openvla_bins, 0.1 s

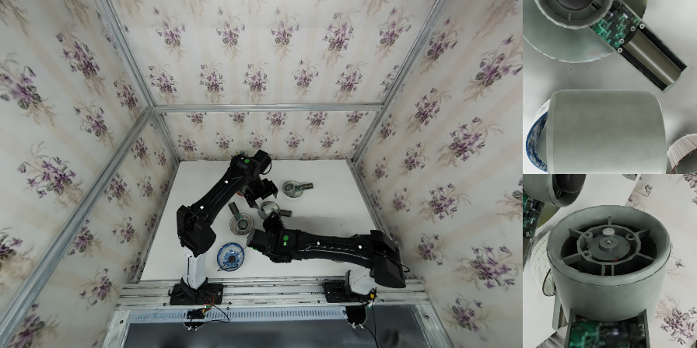R 58 177 763, 5 -39 92, -44 -83 -33, 36. L 20 113 786, 35 61 71, 86 -52 2, 77. Camera 896, 1 -65 -76

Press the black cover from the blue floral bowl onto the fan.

128 128 128 128 128 128 0 119 136 125 130 128 133 221
